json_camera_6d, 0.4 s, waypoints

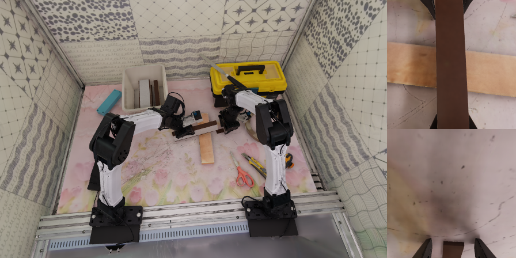R 157 -2 1062, -16 56 82, 33 81 -49, 45. L -9 9 1006, 63 28 73, 22 84 -50, 22. Camera 920, 0 -52 -85
{"right": {"position": [0.157, -0.002, 1.062], "rotation": [0.930, -0.193, 0.313, 0.331, 0.808, -0.488], "gripper": 0.045}, "left": {"position": [-0.009, 0.009, 1.006], "rotation": [0.747, -0.476, -0.464, 0.219, 0.835, -0.505], "gripper": 0.022}}

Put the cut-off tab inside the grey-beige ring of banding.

{"right": {"position": [0.155, -0.002, 1.063], "rotation": [0.930, -0.193, 0.312, 0.331, 0.808, -0.488], "gripper": 0.045}, "left": {"position": [-0.009, 0.009, 1.007], "rotation": [0.747, -0.477, -0.463, 0.220, 0.835, -0.505], "gripper": 0.000}}
